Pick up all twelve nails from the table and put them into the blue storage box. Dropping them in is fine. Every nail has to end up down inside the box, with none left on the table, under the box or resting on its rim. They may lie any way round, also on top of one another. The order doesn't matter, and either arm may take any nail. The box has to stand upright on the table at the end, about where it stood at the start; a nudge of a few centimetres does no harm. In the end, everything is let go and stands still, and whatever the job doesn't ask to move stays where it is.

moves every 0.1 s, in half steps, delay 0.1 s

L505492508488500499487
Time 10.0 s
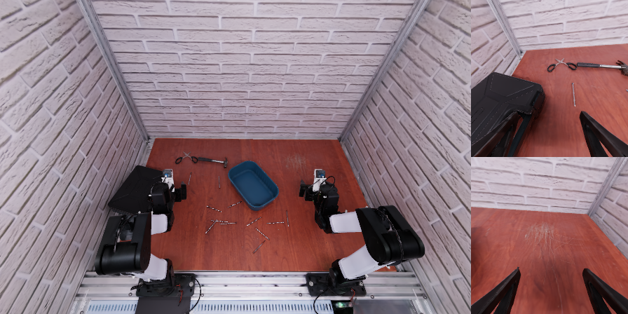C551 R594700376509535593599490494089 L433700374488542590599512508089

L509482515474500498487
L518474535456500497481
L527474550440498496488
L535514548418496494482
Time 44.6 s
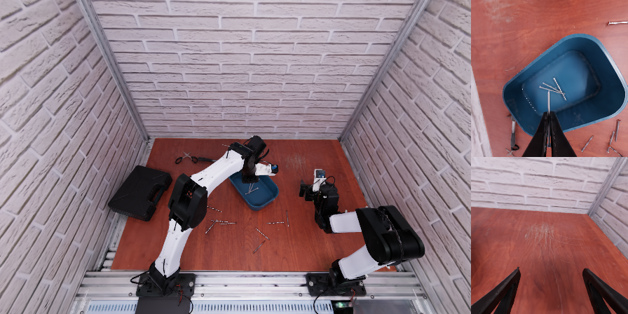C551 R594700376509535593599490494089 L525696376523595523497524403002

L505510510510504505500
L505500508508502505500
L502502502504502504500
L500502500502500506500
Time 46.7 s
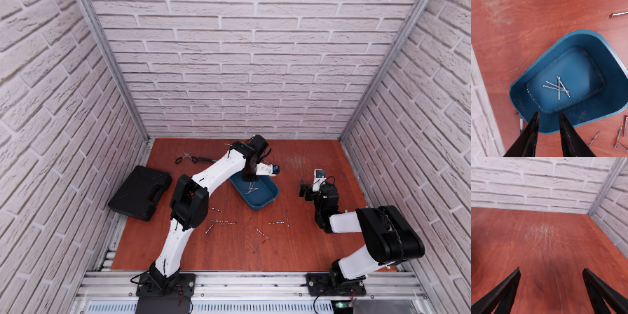C551 R594700376509535593599490494089 L524692375519595524490526404028

L357486418493522518500
L349502420495524516500
L359534424495528514500
L374560433497530512500
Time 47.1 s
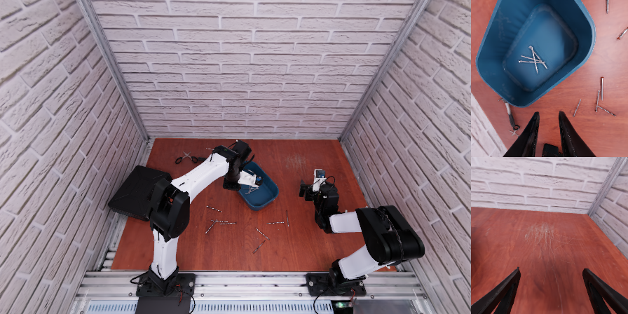C551 R594700376509535593599490494089 L499693361510598515479517404028

L396572445497530510500
L413572456499528508500
L443550478504524502500
L463536487506520500500
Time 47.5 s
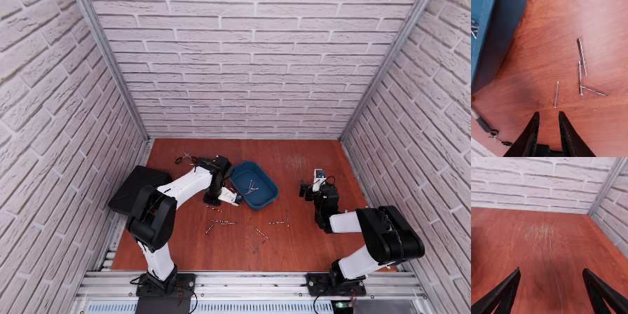C551 R594700376509535593599490494089 L483708351504600507467508406028

L482512499508514497500
L492498501508510497500
L494490502508506497500
L494488500506502496500
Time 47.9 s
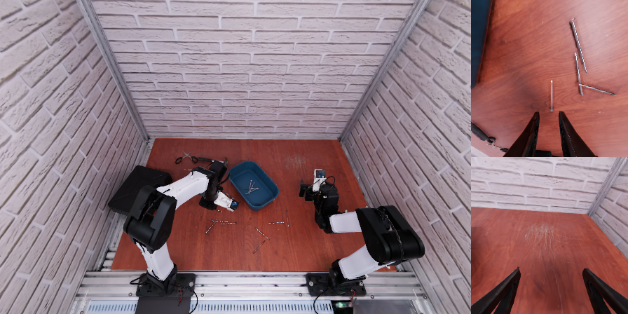C551 R594700376509535593599490494089 L482710352504599509462510408028

L490490495
L491492491
L490494493
L496496496
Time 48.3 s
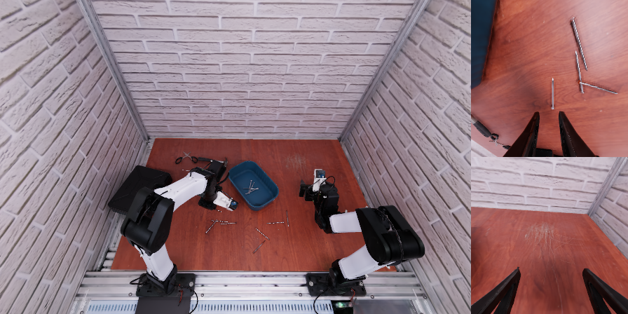C551 R594700376509535593599490494089 L481709351505599511462512408028

hold
hold
hold
hold
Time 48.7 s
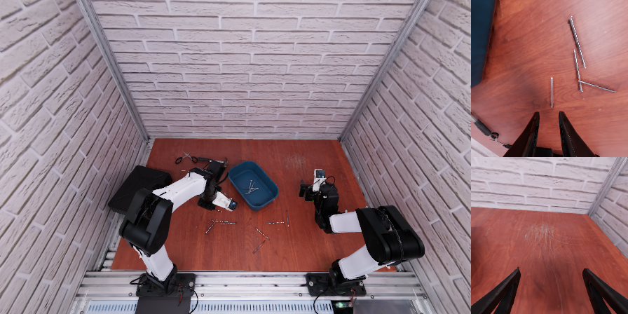C551 R594700376509535593599490494089 L480709351505599511462512408028

hold
L498522502494498504500
L494544504488496505500
L494558504483494507500
L494566504479494509500
L500550506485496507500
L505534510490496503500
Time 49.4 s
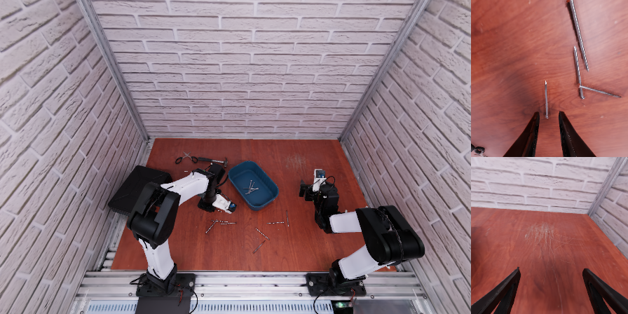C551 R594700376509535593599490494089 L479718350501600502463502407028

L507524513494498504500
L505524510494498504500
L503526508494498504500
L504526504492498503500
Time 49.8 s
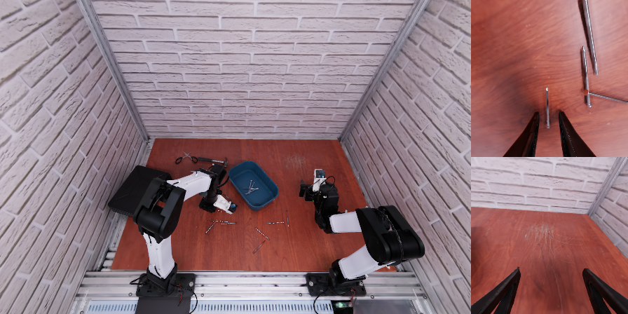C551 R594700376509535593599490494089 L479721351500600500463500407028

L504522506494498504500
L504520506494498502500
L502520502494498502477
L502518500494498504477
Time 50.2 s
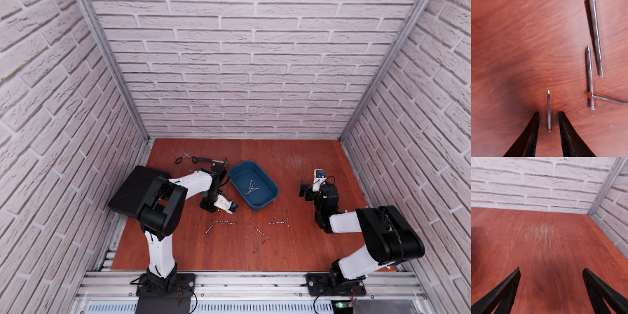C551 R594700376509535593599490494089 L479721352500600499463499407009

L500518500494498504491
L500516500494498504500
L496504498494498504500
L492490493494498502500
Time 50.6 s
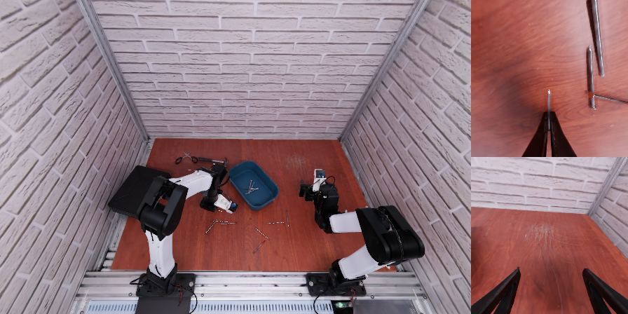C551 R594700376509535593599490494089 L479721352499600499463498407003

L491458491
L487428489
L504382500502496498500
L522350507506496494500
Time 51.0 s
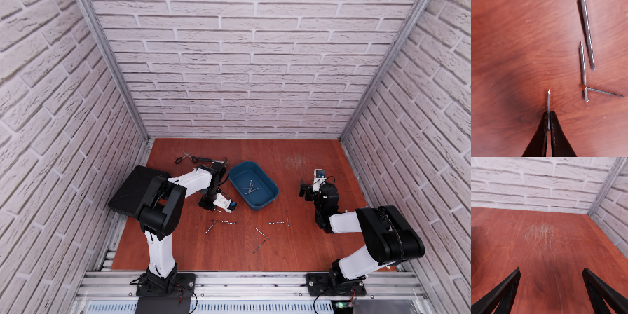C551 R594700376509535593599490494089 L478714352499600497464497407003

L558350524513492489500
L588366532513488485500
L620410538515486479500
L635446549516482475500
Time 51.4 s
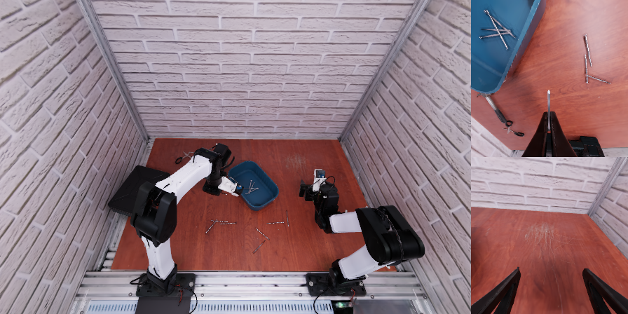C551 R594700376509535593599490494089 L491690361508599513467515407003

L642496558511480479500
L650520570511480481500
L641536574513482481500
L627544571515484481500
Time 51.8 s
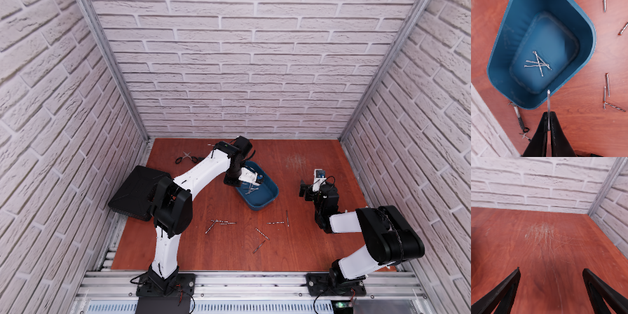C551 R594700376509535593599490494089 L513692370516597518473522406003

L587544554513484485500
L559540542513486487500
L534522530511490491500
L523510522511492493500
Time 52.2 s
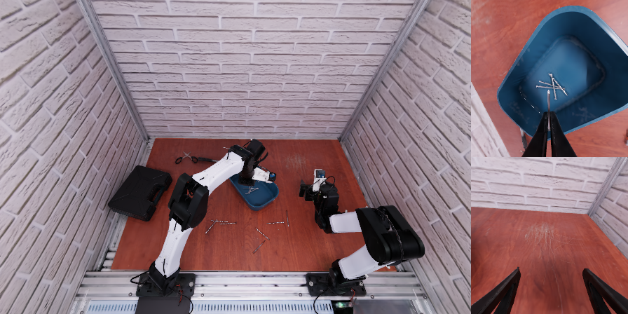C551 R594700376509535593599490494089 L523698376521595524480528406003

L515510513506496496500
L510512507
L508510505
L508510505
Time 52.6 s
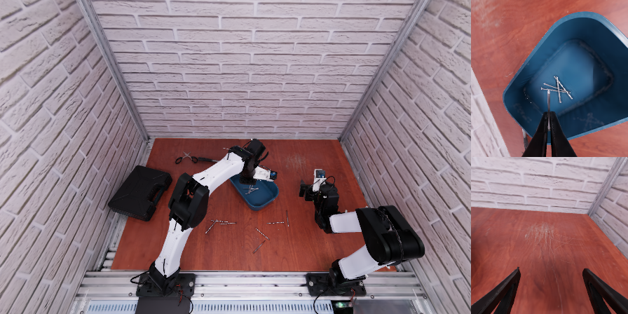C551 R594700376509535593599490494089 L524698377522594525481530406003

L506510502
L506508500
L502508500
L500506500
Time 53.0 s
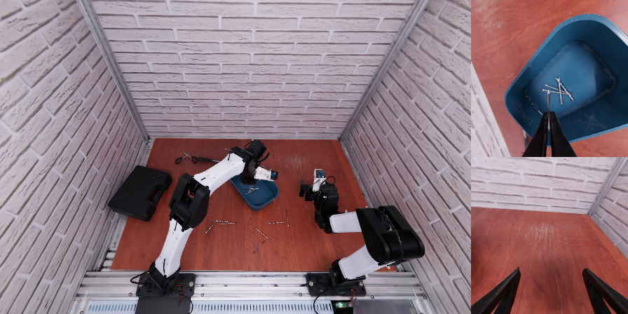C551 R594700376509535593599490494089 L525699378522594526481531407003

L498504500
hold
hold
hold
L500484500498498498525
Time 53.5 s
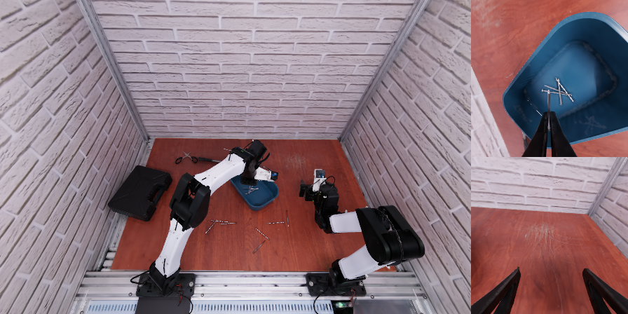C551 R594700376509535593599490494089 L525699378522594526482530407003

L500470500498496498525
L495440492494492494514
L489412485493490491500
L460424441489486487500
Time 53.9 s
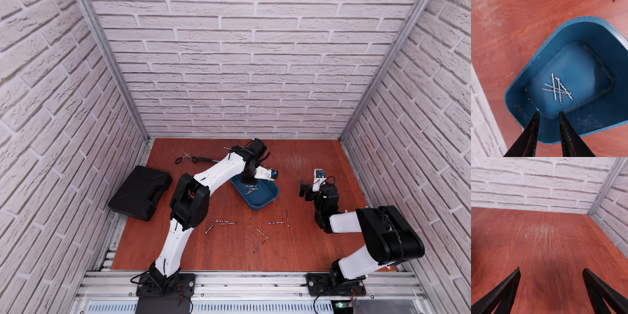C551 R594700376509535593599490494089 L525695377521594526484529406028

L435442397487484483500
L407474361483482481500
L409484365490478473500
L422504380494476470500
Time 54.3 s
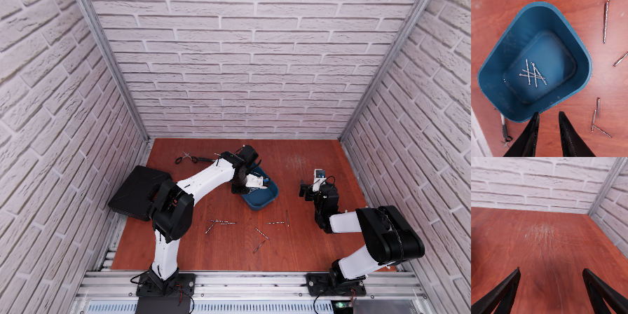C551 R594700376509535593599490494089 L510695356521596517493518402028

L430524387492476467500
L446536408494478470500
L457542425494480470500
L485534461500484472500
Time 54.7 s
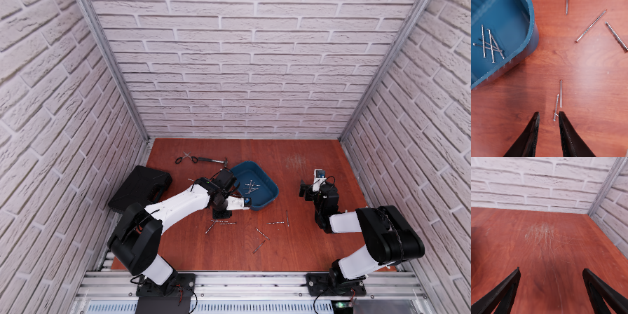C551 R594700376509535593599490494089 L494707334527596512508510401028

L501526486502488476500
L518502507505492478500
L521486515507496482500
L517480513505498486500
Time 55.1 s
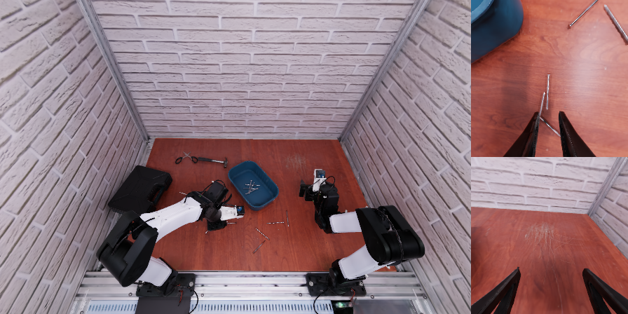C551 R594700376509535593599490494089 L493711333531594513512509401028

L513482509505500488500
L510482505503500490500
L508484505503500492500
L506484502503500492500
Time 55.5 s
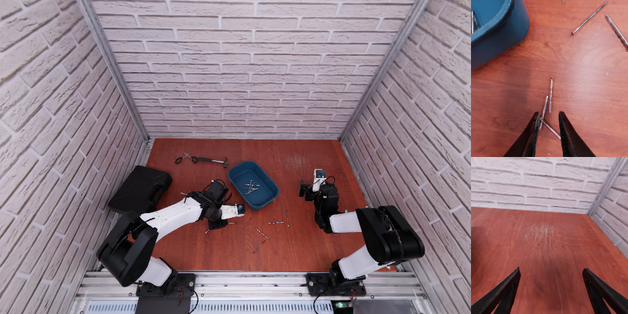C551 R594700376509535593599490494089 L494710334533593514513510401028

L504486502
L504490500
hold
hold
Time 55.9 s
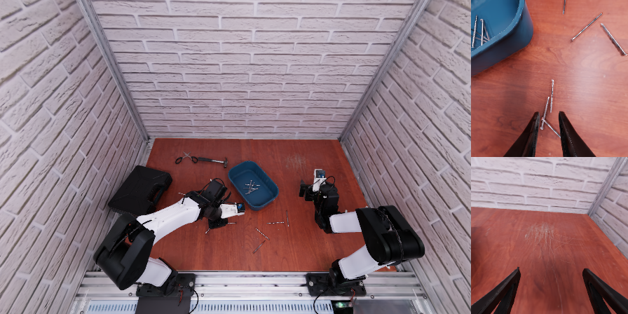C551 R594700376509535593599490494089 L495708334536592515513511402028

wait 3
L512524501491504507500
L524546504487510511500
L528556506483510515500
L530550508487510513500
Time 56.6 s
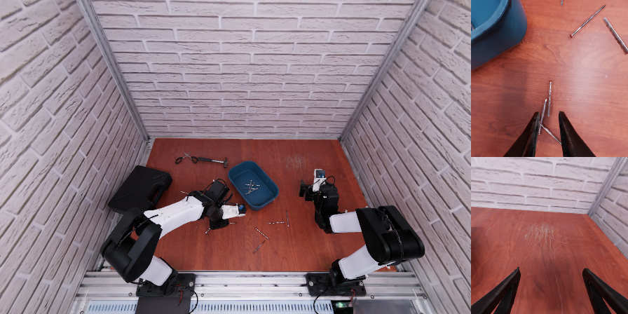C551 R594700376509535593599490494089 L496715333531595507511504401028

L523532512493508508500
L517524511496506506500
L511520511496504506500
L509518509496504506500
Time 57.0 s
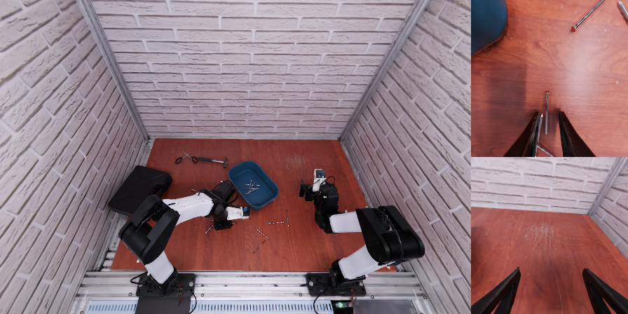C551 R594700376509535593599490494089 L498720333528596502509499400028

L509516509496504506500
L506518504496504506500
L504522500496504506500
L500524496493504508500
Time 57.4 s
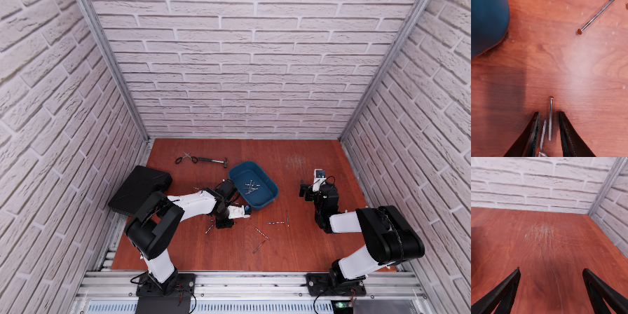C551 R594700376509535593599490494089 L500720335528596502509499400028

L498522496493504508477
L496520494493504508477
L493520487493504508491
L491518485491504509500
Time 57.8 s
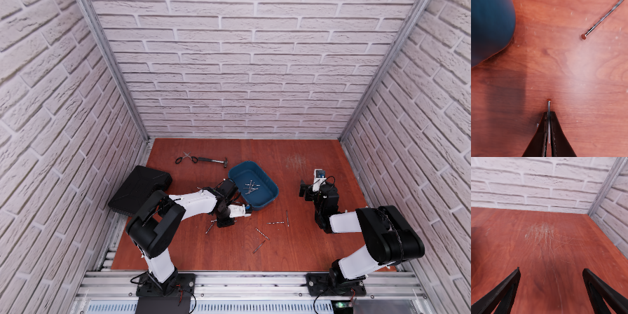C551 R594700376509535593599490494089 L501720336529596503509500400002

L491504485491504509500
L491490485491504509500
L491460487493504508500
L495432492495504508500
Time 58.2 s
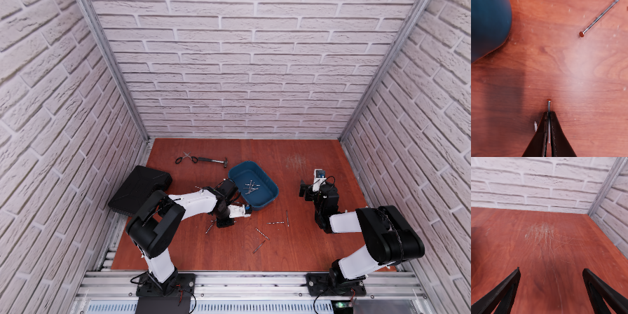C551 R594700376509535593599490494089 L500720335527596500509497400002

L504386502500500504500
L509354511504496504500
L526356536506486504500
L536374557505476508500
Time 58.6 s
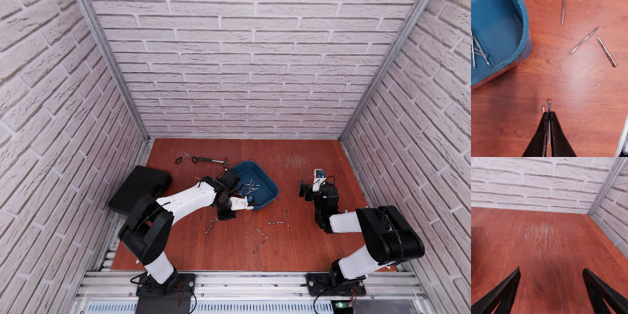C551 R594700376509535593599490494089 L504699339530595505510502401002

L552428586507464511500
L565478607507456513500
L570524617505458514500
L576538627505462512500
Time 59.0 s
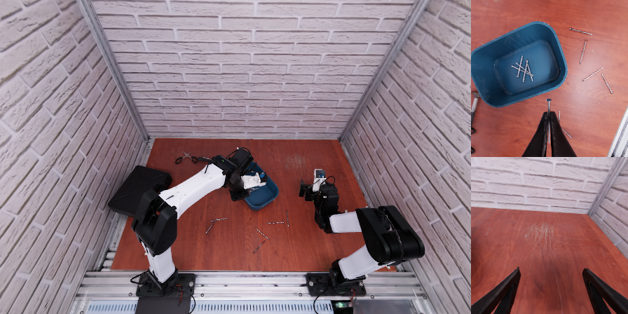C551 R594700376509535593599490494089 L519689359528594516529508405002

L570542621509468509500
L563544611510472505500
L537550569508478507500
L521552544508484505500
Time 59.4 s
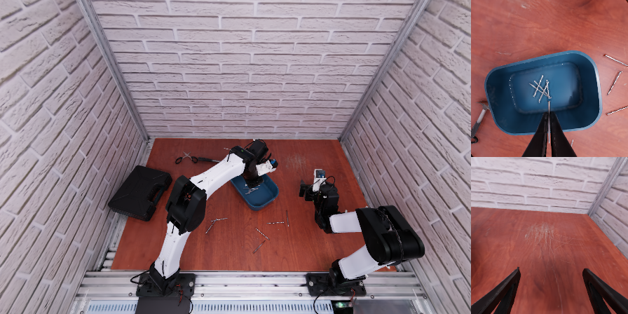C551 R594700376509535593599490494089 L529695374526594522540510409002

L505538518506490506500
L503524514506494504500
L501518512504496506500
L499520510504496506500
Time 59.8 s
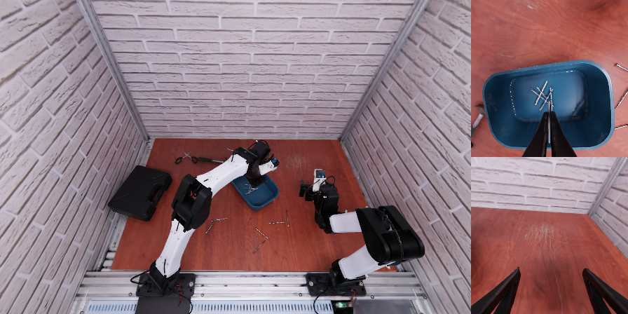C551 R594700376509535593599490494089 L530698375526593524543511410002

L499520508502498506500
L500520506502498506500
L498520504502500506500
L500512504
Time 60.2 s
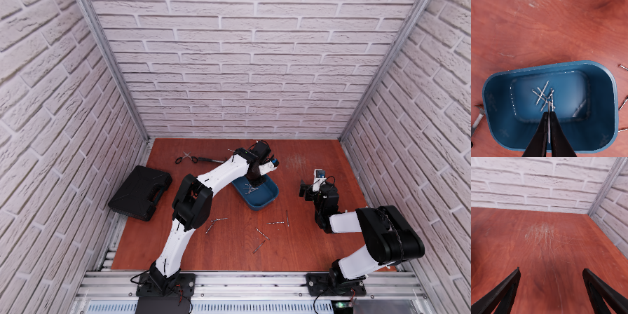C551 R594700376509535593599490494089 L530700376524594525543512411002

L500504504
hold
hold
hold
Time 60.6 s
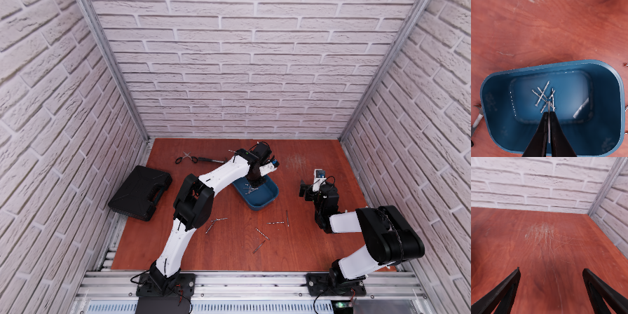C551 R594700376509535593599490494089 L530700376523594526544514411002

hold
L500484498498498500525
L498470498498496500526
L489442491496490500514
L479422481492486501500
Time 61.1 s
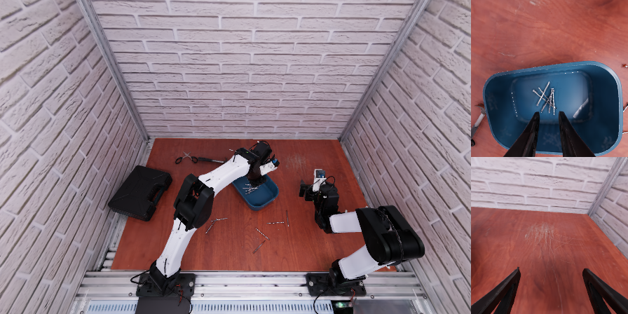C551 R594700376509535593599490494089 L530696377523594526545513412028

L442426446488480501500
L408434416486474501500
L374470385484470503500
L366484383488468499500
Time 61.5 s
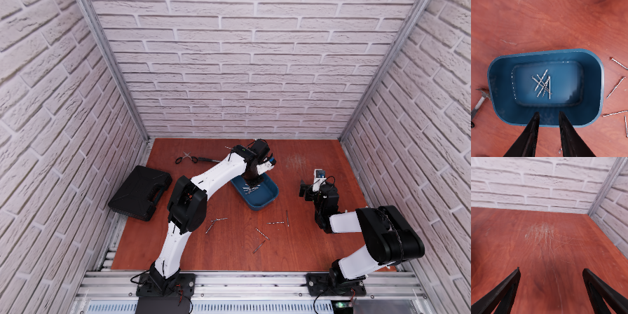C551 R594700376509535593599490494089 L520692365518596520552508415028

L369512397492464495500
L378534407494462496500
L388548414496462494500
L394554415496464494500
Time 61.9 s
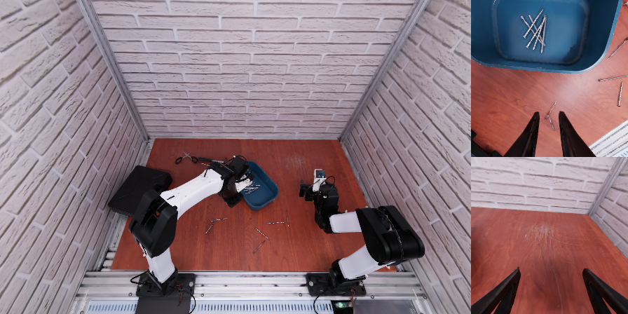C551 R594700376509535593599490494089 L495701343511598514566503425028

L403548425500466494500
L414540434500468494500
L437526454503476492500
L454516467502480494500
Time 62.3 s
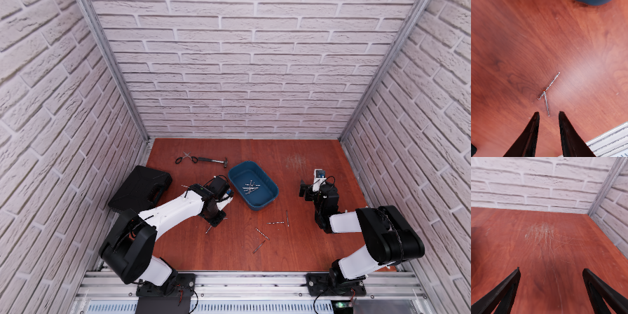C551 R594700376509535593599490494089 L481709332509599513575502434028

L477502486504488494500
L490496495504492494500
L496492500502494496500
L494492498502494496500
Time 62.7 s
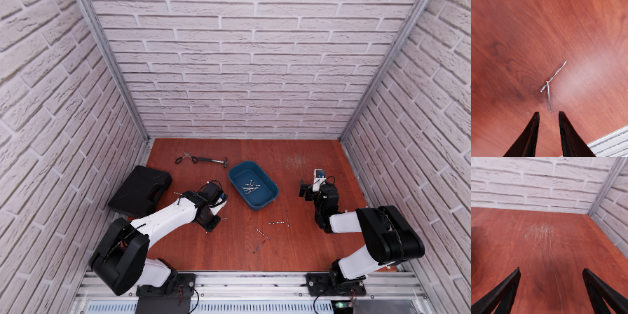C551 R594700376509535593599490494089 L479710331510598515577502437028

L494494496
L494494496
L494494496
L496498496
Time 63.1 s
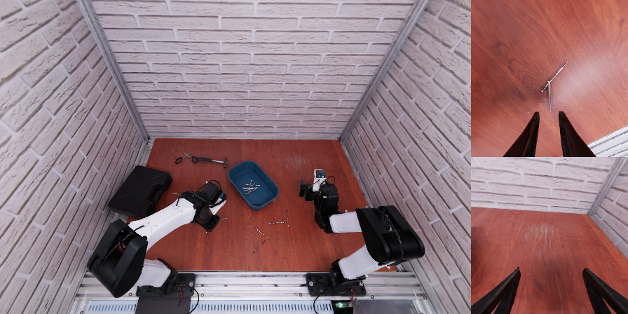C551 R594700376509535593599490494089 L479709331511598516579502438028

L498500494
L498502494
L498502496
hold
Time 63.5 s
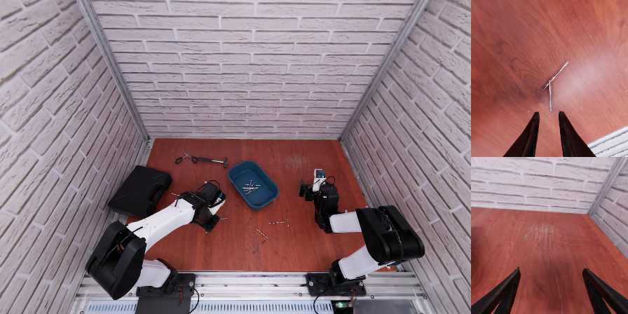C551 R594700376509535593599490494089 L478710330510598514580501439028

hold
L500522498490498505500
L502542496481494511500
L502556498477492514500
L506552502479492513500
L511532511487494507500
L513520515492498505500
